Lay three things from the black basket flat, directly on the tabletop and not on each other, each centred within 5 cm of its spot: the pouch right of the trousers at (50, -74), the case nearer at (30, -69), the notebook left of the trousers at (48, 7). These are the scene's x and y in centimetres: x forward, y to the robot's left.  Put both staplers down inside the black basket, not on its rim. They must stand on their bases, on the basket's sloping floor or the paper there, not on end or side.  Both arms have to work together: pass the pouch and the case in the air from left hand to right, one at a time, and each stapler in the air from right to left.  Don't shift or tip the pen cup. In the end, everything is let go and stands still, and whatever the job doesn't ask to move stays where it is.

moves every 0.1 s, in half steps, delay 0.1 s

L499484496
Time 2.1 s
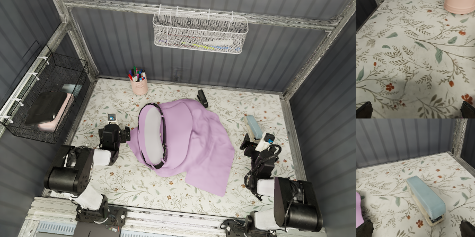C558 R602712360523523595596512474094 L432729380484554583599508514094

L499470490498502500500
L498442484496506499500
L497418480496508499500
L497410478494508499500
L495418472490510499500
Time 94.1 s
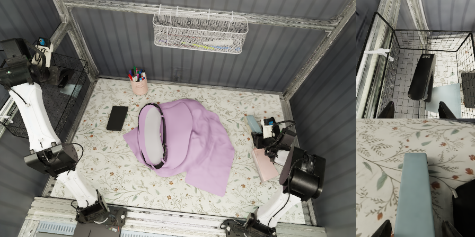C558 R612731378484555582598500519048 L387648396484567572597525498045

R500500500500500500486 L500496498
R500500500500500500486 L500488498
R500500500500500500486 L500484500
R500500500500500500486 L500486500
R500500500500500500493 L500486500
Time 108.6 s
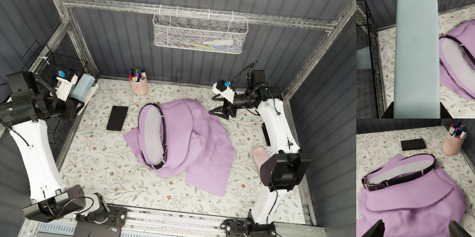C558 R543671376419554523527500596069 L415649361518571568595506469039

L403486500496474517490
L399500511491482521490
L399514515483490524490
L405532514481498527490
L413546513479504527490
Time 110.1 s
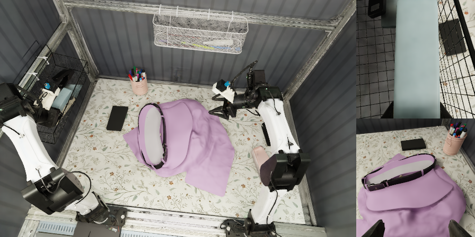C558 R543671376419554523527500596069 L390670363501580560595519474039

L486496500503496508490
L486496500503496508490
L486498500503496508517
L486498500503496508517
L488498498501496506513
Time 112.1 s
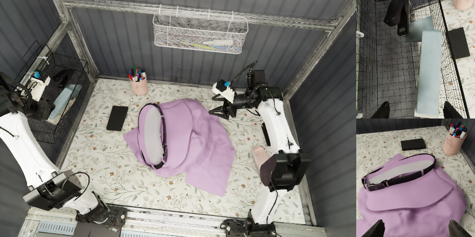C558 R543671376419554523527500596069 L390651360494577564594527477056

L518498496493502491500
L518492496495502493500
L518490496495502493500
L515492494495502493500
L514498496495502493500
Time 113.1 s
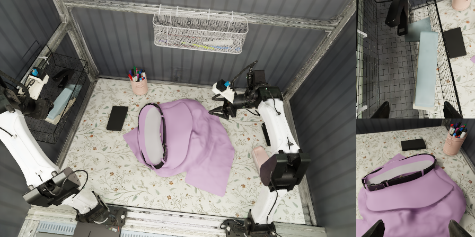C558 R543671376419554523527500596069 L391648359494578562594526477056

L510506501497502494500
L510504503
L508502503
L504500503
hold
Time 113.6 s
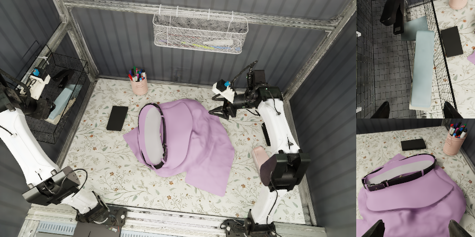C558 R543671376419554523527500596069 L392649359496579561594523476056

hold
L502496500
hold
hold
hold
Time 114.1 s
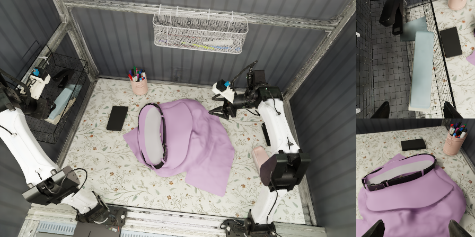C558 R543671376419554523527500596069 L392649359497579561594523476056

hold
hold
hold
hold
hold
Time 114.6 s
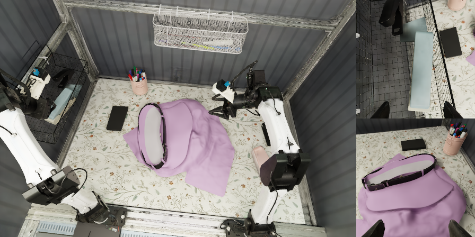C558 R543671376419554523527500596069 L392649359497579561594523476056

hold
hold
hold
hold
hold
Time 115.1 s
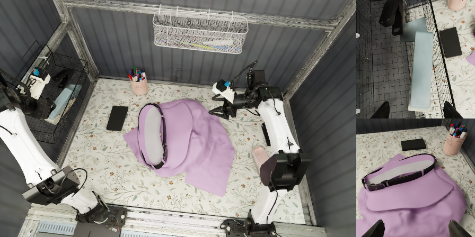C558 R543671376419554523527500596069 L392649359497579561594523476056

hold
hold
hold
hold
hold
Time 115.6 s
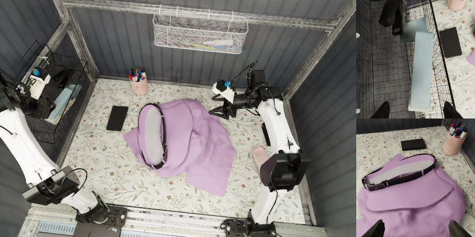C558 R543671376419554523527500596069 L392649359497579561594523476056

done
